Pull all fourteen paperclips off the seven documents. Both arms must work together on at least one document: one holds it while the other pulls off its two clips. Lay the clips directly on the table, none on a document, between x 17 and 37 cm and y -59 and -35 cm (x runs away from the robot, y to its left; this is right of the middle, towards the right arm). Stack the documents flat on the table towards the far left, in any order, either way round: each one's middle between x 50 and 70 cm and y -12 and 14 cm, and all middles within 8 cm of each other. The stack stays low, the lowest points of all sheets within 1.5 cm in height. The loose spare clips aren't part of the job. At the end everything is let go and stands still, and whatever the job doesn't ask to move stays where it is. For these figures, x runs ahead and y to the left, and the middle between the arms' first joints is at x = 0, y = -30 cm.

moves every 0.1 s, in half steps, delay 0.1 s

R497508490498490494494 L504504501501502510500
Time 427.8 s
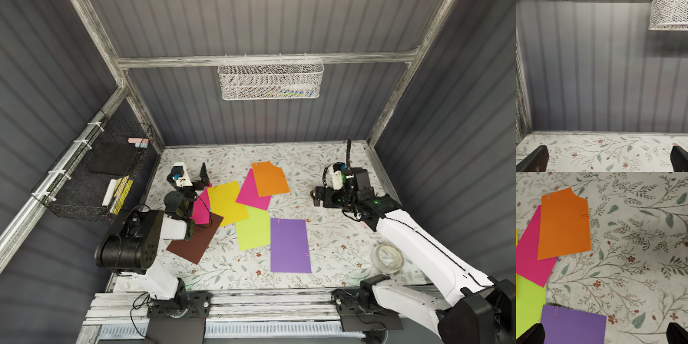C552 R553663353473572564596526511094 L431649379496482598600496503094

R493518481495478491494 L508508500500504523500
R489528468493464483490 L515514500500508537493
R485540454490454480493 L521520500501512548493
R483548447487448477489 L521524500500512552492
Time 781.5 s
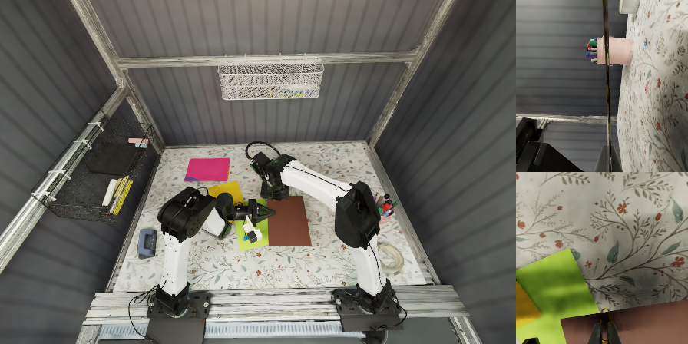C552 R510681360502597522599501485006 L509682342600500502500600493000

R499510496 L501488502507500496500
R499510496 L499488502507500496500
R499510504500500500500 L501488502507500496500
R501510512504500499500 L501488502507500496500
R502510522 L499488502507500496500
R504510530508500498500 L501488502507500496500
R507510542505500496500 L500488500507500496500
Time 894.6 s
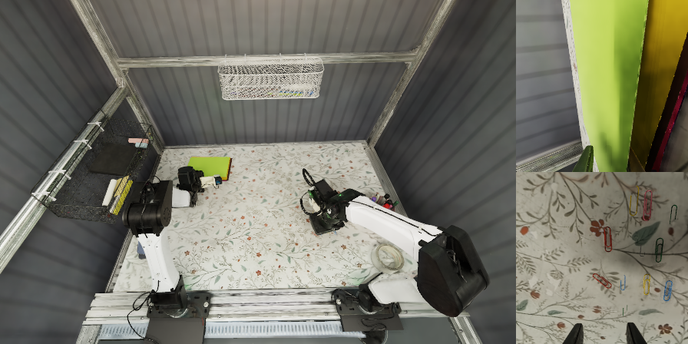C552 R551687330497599514597500525037 L424698403498548588502588452024

R497428480504500505506 L502492454484502500500
R496448486504500505500 L503490443485502500500
R495464491504500505500 L503468449490502501514
R495468495506500507500 L502452462494502502514
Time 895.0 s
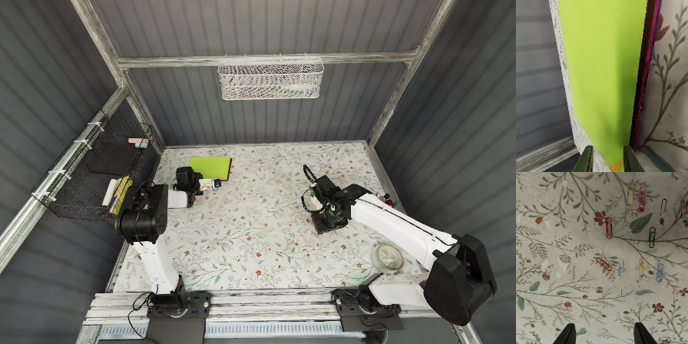C552 R551681328498599512597499526046 L424696396498555583502583445027

R492468500508500508500 L501440473498502501507
R490466503510500508500 L500446479
R491470505510500508500 L500466479496502501509
R493478504507500504500 L500482479494502502509
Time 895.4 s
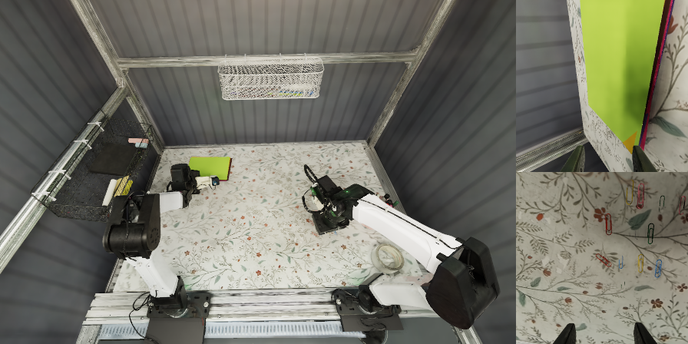C552 R551678327497599514597500526046 L424686392498554584502584446039

R497492503 L502488483494502502505
L500486485
L499484490
L500482492
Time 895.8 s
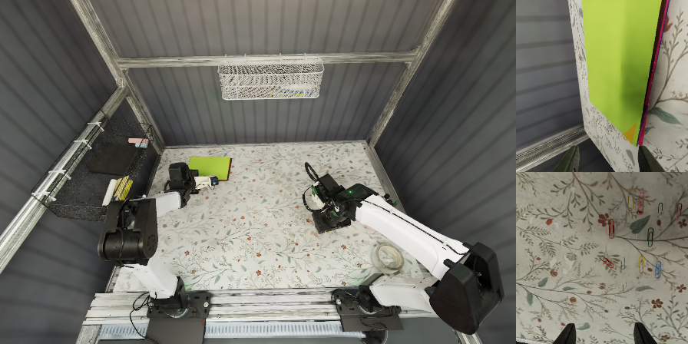C552 R551676328495599516597501525046 L424683390498556583502583444046

L500482494
L500480494
L501484498
L500488500
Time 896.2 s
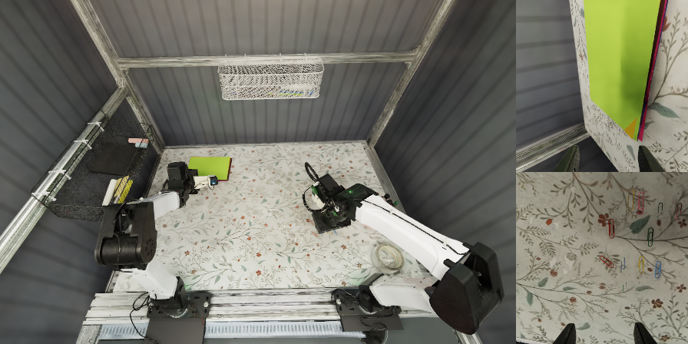C552 R551676327495599516597501525046 L424681388498557582502582443046

L501492502
L501492504
L499492504
L501490504
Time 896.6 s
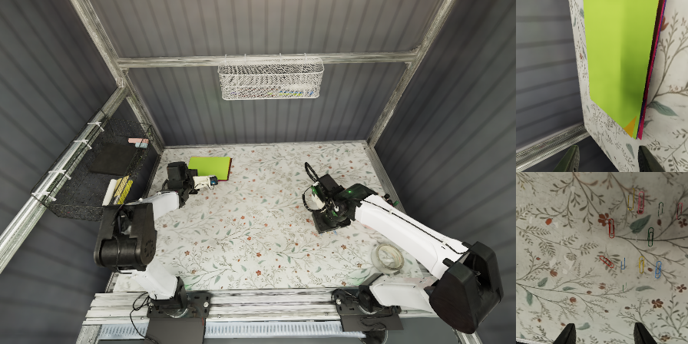C552 R550676327495599516597501525046 L424681388498557582502582443046

L501490504
L499490504
L501490504
L501492504
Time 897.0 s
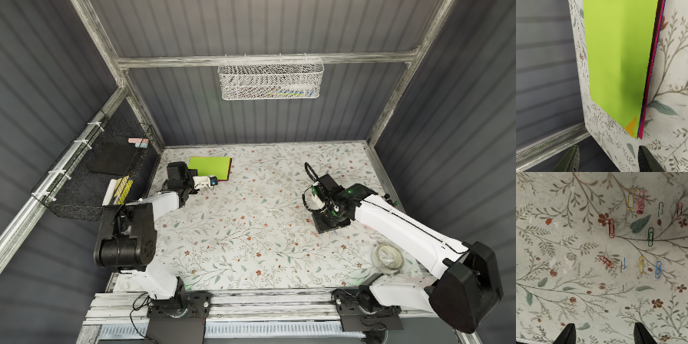C552 R550676328495599516597501525046 L424681388498557582501582443046

L501494504
L501494504
L501496504
L501496504
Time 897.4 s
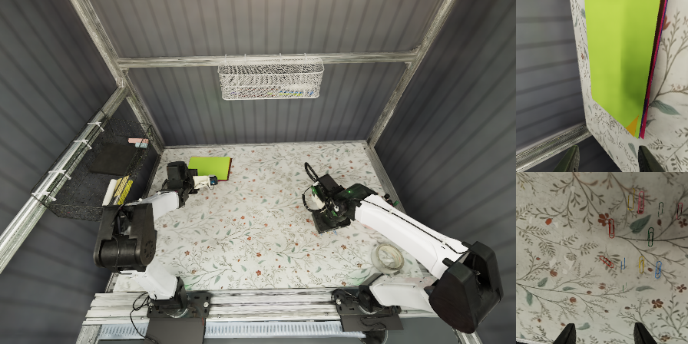C552 R550676328495599516597501525046 L424680388498557582501582443046

hold
hold
hold
hold
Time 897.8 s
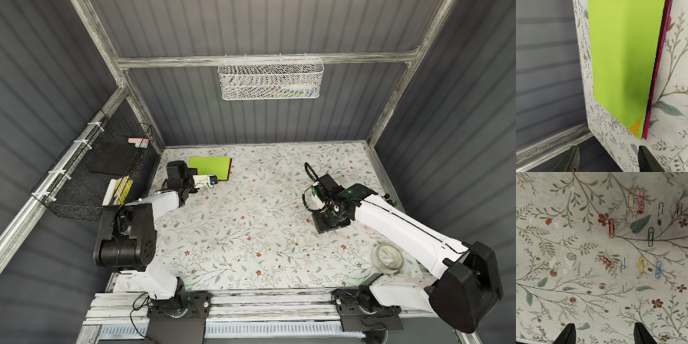C552 R550676328495599516597501525046 L425680389499556583501583444046

hold
hold
hold
hold
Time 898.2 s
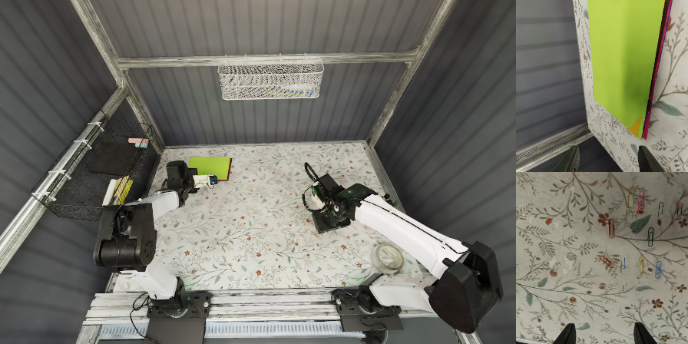C552 R550676328495599516597501525046 L424680389499556583501583444046

hold
hold
hold
hold
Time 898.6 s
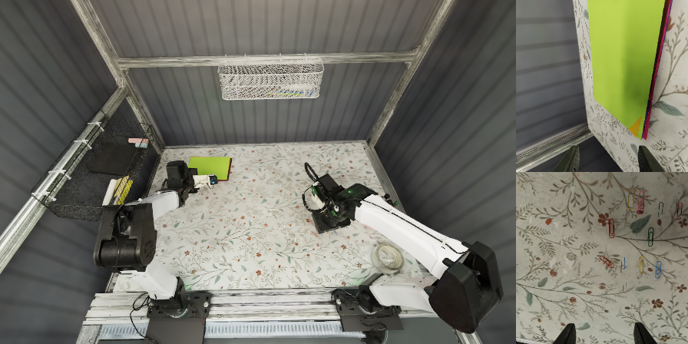C552 R550676328495599516597501525046 L424680389499556583501583444046

hold
hold
hold
hold
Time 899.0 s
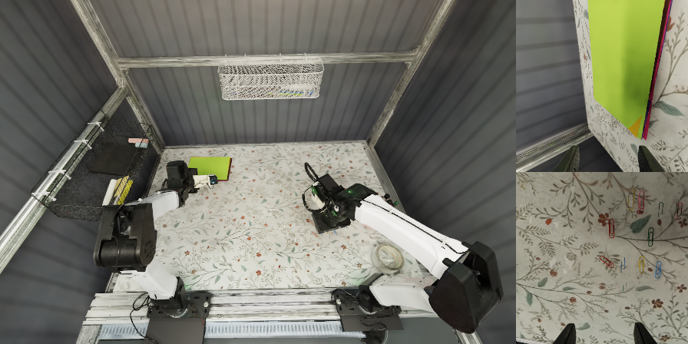C552 R550676328495599516597501525046 L424680389499556583501583444046

done
